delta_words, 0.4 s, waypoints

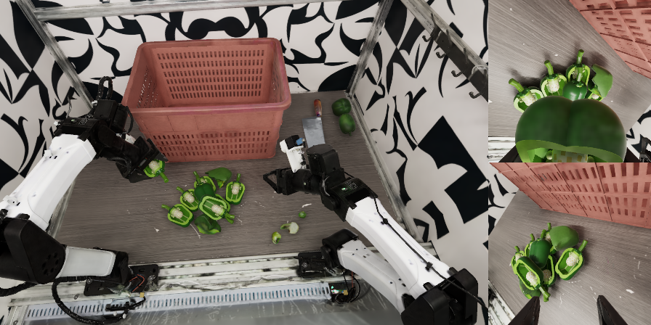R 74 659 407, -67 55 50, 74 46 49, 52. L -265 639 426, 39 89 22, 70 -44 57, 65. Camera 841, -1 82 57, 100 2 0

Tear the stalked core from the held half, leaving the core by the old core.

R left 54 up 38 near 2 tipnear 3 ccw 5 tipleft 7 close 1 L right 55 up 14 away 4 tipaway 1 ccw 9 tipright 10 close 3
